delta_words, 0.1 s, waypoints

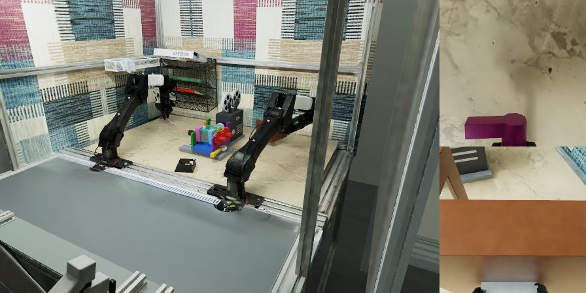R 306 492 1443, -56 54 63, 74 -2 68, 38. L -324 525 1779, -7 95 32, 85 -12 52, 15. Camera 576, 0 37 93, 100 0 0

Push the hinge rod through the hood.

R left 35 up 33 near 18 tipnear 8 ccw 6 tipright 15 close 14 L right 44 up 7 near 43 tipnear 3 ccw 16 tipright 2 close 15
